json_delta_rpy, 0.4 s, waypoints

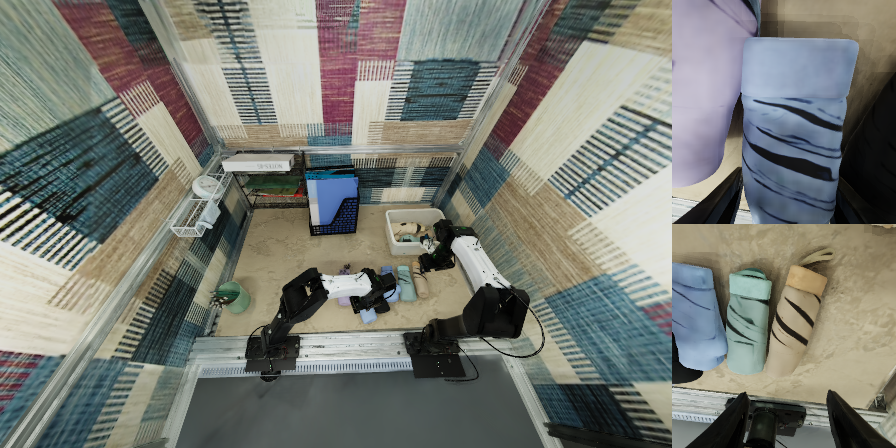R 241 -326 139, 0 3 -100, 14 -99 -3, 63. L 139 -57 21, -1 1 -100, 31 -95 -1, 63. Camera -112 59 889, 63 -1 -78, -2 -100 -1

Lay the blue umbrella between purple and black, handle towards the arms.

{"right": {"position": {"x": -14.0, "y": 4.5, "z": -15.7}, "rotation": {"roll": -1.7, "pitch": 0.4, "yaw": -9.1}}, "left": {"position": {"x": 0.1, "y": -0.1, "z": 0.1}, "rotation": {"roll": 0.0, "pitch": -0.1, "yaw": 0.0}}}
